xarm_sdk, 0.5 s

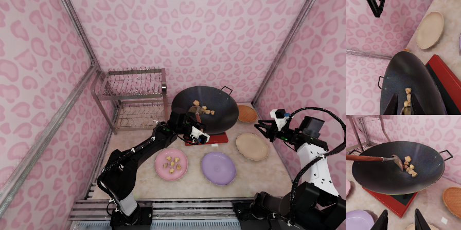R 324 -342 290, 75 59 -28, 61 -79 -2, 32. L 341 -80 258, 23 -91 -34, -42 22 -88, 18. Camera -96 80 871, 66 0 -75, -3 -100 -3
right.set_servo_cartesian([324.3, -342.4, 290.4, -175.5, -73.4, 33.6])
right.set_gripper_position(286)
left.set_servo_cartesian([341.3, -80.1, 258.1, -110.9, -19.6, -158.7])
left.set_gripper_position(166)

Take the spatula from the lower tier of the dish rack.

right.set_servo_cartesian([324.2, -342.3, 290.4, -175.3, -73.5, 33.5])
left.set_servo_cartesian([335.6, -109.9, 356.0, -108.3, -31.6, -146.6])
left.set_gripper_position(0)
